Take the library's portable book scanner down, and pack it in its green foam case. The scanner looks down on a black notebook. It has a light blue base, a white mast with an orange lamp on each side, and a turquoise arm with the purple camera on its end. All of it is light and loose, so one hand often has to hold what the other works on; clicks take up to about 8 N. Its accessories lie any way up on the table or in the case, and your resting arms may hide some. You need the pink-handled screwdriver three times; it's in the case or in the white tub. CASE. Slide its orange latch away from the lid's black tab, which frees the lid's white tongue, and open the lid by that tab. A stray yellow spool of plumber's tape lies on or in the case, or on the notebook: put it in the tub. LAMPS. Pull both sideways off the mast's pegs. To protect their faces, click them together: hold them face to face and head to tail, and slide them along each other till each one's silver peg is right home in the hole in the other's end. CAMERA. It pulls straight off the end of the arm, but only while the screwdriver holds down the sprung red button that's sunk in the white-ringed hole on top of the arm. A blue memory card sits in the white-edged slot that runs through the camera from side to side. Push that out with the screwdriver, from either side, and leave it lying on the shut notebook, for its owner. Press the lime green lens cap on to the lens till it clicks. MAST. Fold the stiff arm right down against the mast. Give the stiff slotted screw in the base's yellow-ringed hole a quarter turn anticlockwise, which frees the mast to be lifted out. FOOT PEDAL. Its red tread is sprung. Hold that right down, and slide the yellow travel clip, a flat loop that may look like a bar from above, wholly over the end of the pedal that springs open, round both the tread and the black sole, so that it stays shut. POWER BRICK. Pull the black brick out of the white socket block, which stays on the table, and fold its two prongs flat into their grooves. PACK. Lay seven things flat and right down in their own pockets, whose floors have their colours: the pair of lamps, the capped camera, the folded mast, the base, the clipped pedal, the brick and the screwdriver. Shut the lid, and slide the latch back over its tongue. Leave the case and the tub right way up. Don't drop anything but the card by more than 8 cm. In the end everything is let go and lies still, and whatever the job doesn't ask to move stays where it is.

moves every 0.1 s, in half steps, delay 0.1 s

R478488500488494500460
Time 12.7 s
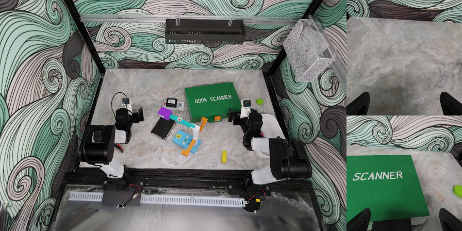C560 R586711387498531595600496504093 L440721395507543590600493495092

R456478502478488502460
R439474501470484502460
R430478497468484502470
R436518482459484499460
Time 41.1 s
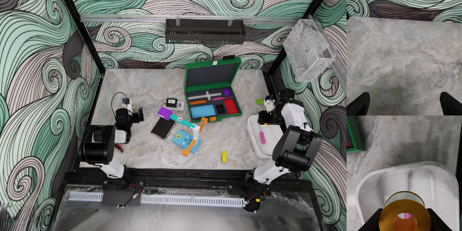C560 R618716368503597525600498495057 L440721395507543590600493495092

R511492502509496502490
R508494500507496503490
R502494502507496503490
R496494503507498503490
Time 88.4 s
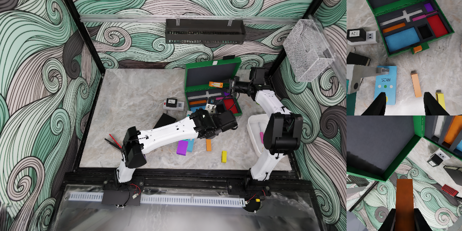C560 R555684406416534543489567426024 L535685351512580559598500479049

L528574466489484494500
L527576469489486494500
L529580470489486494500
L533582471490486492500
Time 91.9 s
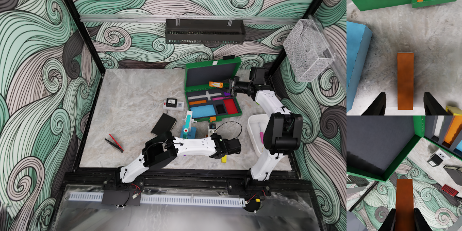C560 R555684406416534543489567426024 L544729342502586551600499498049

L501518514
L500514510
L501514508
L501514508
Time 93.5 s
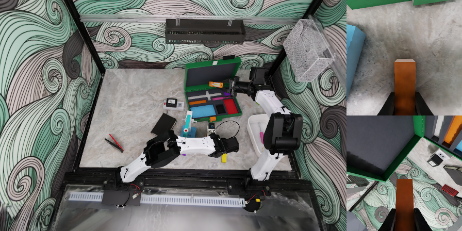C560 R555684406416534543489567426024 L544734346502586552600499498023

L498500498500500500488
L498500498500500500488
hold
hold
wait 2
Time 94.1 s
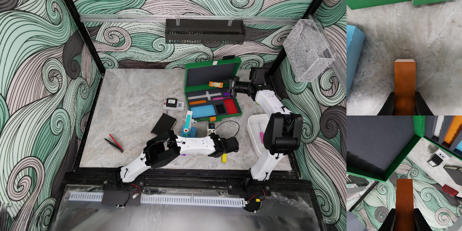C560 R555684406416534543489567426024 L544734346503585552600498498024

R495500495 L498472500
R488500492500496500490 L498442500
R488500492 L500412508506508499490
R493502493 L503386516511514496490
R499502496 L508364523516518489490
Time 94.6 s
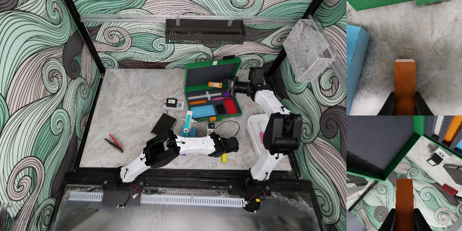C560 R553684406416534542490567426024 L543733345501586551600502496024

R499502496 L512350530520520486490
R499500496 L509350535524522487490
R501502496 L505358538526522489490
R501502496 L504390530521516492490
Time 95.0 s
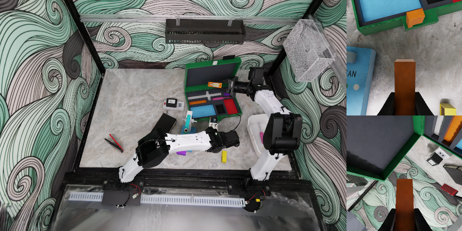C560 R553684406416534542490567426024 L543717347509583555599498485024

L504390532523518492490
L504384534527520491490
L507370537528524489490
L508354543532526484490
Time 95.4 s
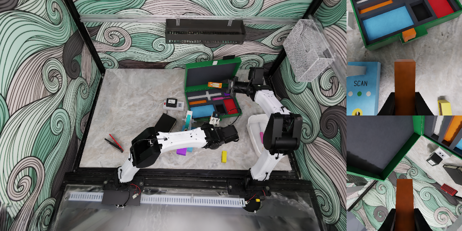C560 R553684405416534542490567426024 L543708350515580558597500475024

L508348545535528481490
L508362541534526484490
L510364541534528484490
L514364540536532483490
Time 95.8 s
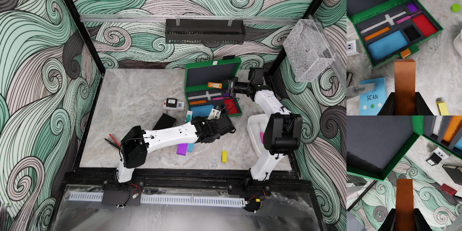C560 R553684405416534542491567426024 L543693355526573563592501461024

L513378534532528484490
L513370534531532482490
L517362536534538477490
L517360537536542477490
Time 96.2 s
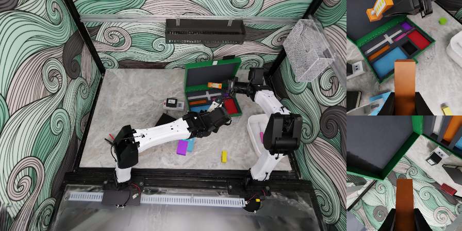C560 R553684405416534541491567426024 L542683361536566566586505449024

L518354539540546474490
L521354537542548474490
L522358532542550474490
L522364530544552473490
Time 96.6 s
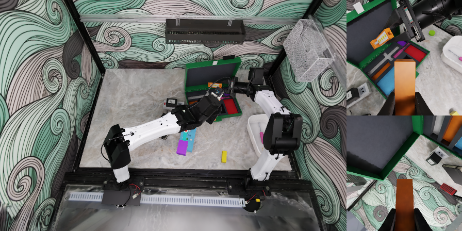C560 R553684405416534541491567426024 L542673368550556565575510434024

L524368528544552473490
L521376525546552473490
L522376520545554471490
L519382517547554471490
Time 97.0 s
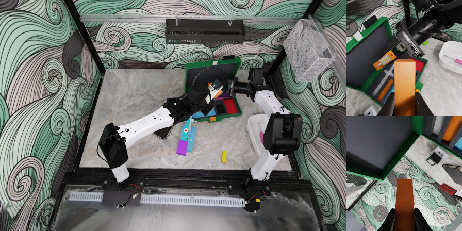C560 R553684405416534541491567426024 L542667375565547559560517421024

L519382517549554468490
L519390515549556468490
L519400515549556470490
L521418514550556472490
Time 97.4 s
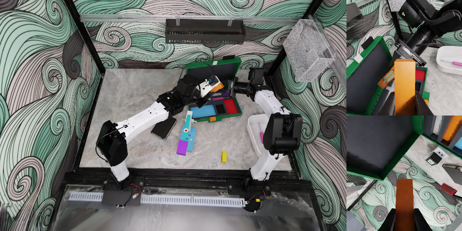C560 R553684405416534541491567426024 L542662381580535549543524413024

L523442516549556477490
L523460514547556479490
L519468513549556479490
L516468511551556476490
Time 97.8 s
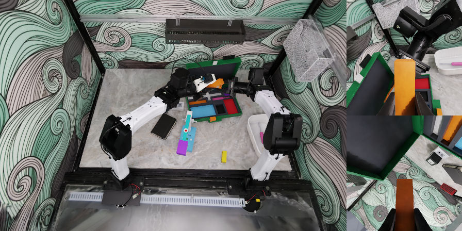C560 R553684405416534541491567426024 L543663387591524534524535409024

L514468512552556476490
L512476512552556476490
L512478512554556474490
L510458500546544475490
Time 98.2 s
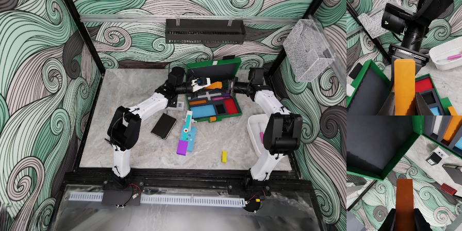C560 R553684405416534541491567426024 L543672393597517515506545411024

L507458497545538477490
L507456495543536478490
L506460501541534478490
L503474506535528481490
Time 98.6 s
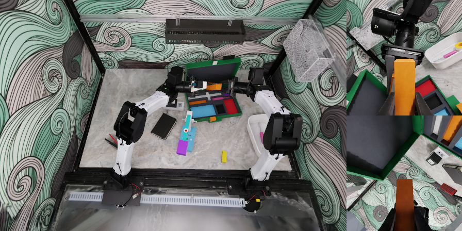C560 R553684405416534541491567426024 L544676394599511501495555417024

L500470502528520487490
R494496499 L509460496524516487490
R489494498 L517448493522512488490
R487492496 L521450494520510488490
